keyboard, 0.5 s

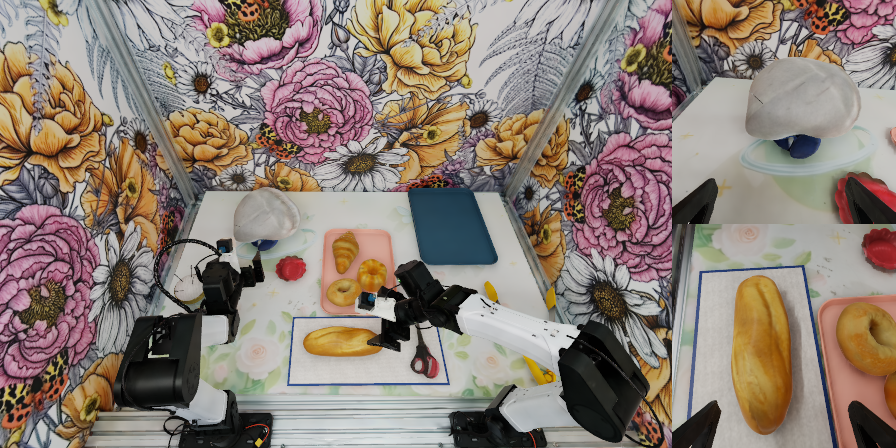R 85 787 344, -66 74 10, 11 -3 99, 93. L -269 765 528, -1 27 96, 100 -6 3, 93. Camera 886, -1 76 65, 100 1 0

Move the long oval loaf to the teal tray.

R> a11 f2 s7 k1 q3 l1
